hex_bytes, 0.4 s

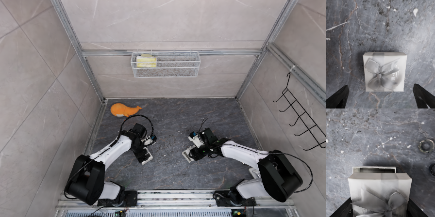R 190 850 359, -39 90 20, 80 22 56, 72. L -127 828 351, 16 98 11, 55 0 -84, 94. Camera 901, 0 76 64, 100 0 0

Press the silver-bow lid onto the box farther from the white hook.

83577D83D7E07D8801438800800800800800800000
